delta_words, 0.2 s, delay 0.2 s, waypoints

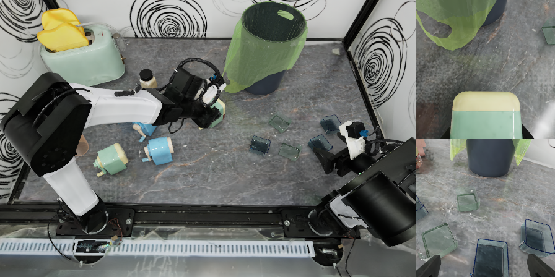R 351 625 336, -43 42 80, 86 -6 50, 92. L 12 631 459, 54 71 45, 65 -1 -76, 54. Camera 703, 0 87 49, 100 0 0

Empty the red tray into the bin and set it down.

R left 67 up 33 away 14 tipnear 1 ccw 7 tipleft 4 open 1 L left 7 up 71 tipaway 4 cw 14 tipright 7 close 14
